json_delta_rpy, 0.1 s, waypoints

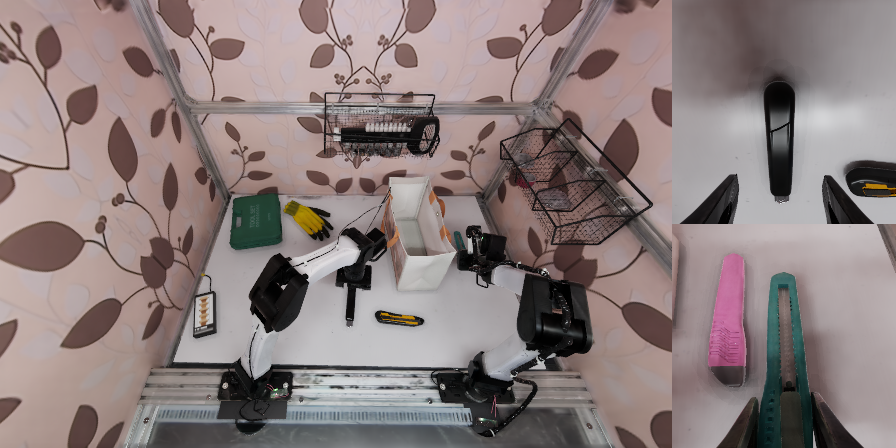R 401 -372 49, 68 -4 -73, -5 -100 2, 34. L 271 29 71, -1 1 -100, -11 -99 -1, 60. Camera -127 76 891, 62 1 -78, 1 -100 -1

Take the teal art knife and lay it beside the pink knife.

{"right": {"position": {"x": 39.2, "y": -2.0, "z": -10.7}, "rotation": {"roll": 0.3, "pitch": -2.8, "yaw": 1.3}, "grip": 0.00}, "left": {"position": {"x": -0.3, "y": 0.3, "z": 0.7}, "rotation": {"roll": -0.1, "pitch": 0.1, "yaw": 0.1}, "grip": 0.65}}
